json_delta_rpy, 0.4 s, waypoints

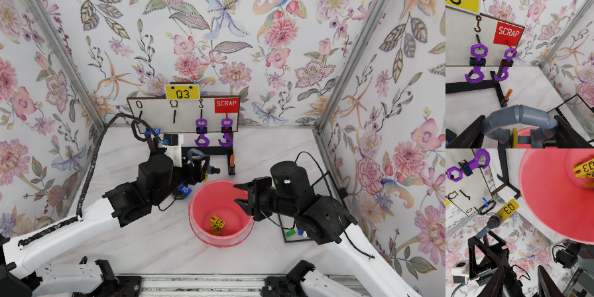R 184 -103 312, 47 69 -55, -73 -5 -68, 36. L 296 21 323, 83 -49 -27, -37 -84 39, 75. Camera -130 -55 880, 64 0 -77, 0 -100 1

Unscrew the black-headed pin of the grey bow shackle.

{"right": {"position": {"x": -0.1, "y": 0.0, "z": 0.0}, "grip": 0.38}, "left": {"position": {"x": -43.4, "y": -27.6, "z": -3.3}, "rotation": {"roll": -5.9, "pitch": 1.6, "yaw": -6.3}, "grip": 0.35}}
